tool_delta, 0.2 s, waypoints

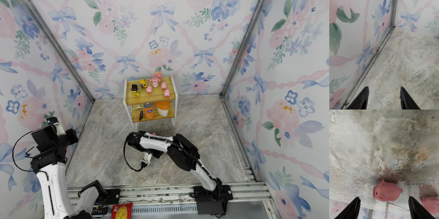R -74 848 343, 35 90 26, -80 14 58, 69. L -513 610 339, -36 58 73, 90 -1 44, 48. Camera 892, -3 78 62, 100 3 0

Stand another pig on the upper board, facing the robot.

R496506512498501502501 L500500500500500500501
